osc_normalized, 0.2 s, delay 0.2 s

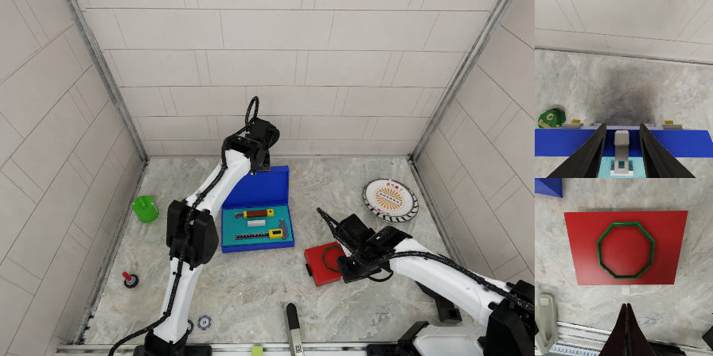R 204 -178 89, 17 4 -98, 26 -97 1, 0. L 532 103 192, 60 5 -80, 9 -100 0, 44. Camera -122 66 886, 65 -1 -76, -1 -100 1

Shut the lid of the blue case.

[0.000, 0.000, 0.000, 0.000, 0.000, 0.000, 1.00, -0.006, 0.002, 0.005, -0.002, 0.012, 0.002, 0.69]
